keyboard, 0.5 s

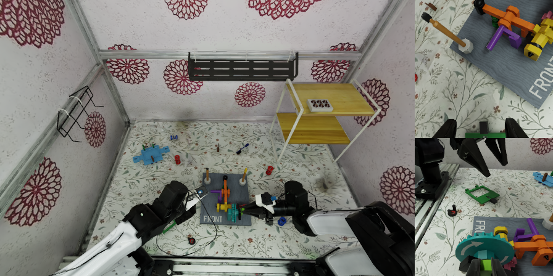R 137 721 259, -98 22 3, 2 -3 100, 13. L -73 694 285, 35 75 56, 51 35 -79, 43. Camera 833, -1 76 65, 100 1 0

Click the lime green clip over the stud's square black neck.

R> f3 w1 x13 L> x1
